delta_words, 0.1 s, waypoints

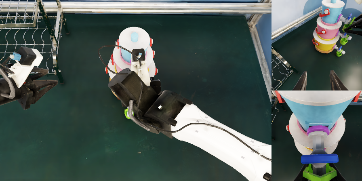R 36 655 341, -8 66 75, 99 -2 12, 35. L -203 610 323, 68 47 56, 64 0 -77, 41. Camera 866, 4 90 43, 100 -5 0

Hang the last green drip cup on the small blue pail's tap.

R left 1 down 6 away 1 cw 2 tipright 1 close 15 L near 1 tipaway 0 open 1
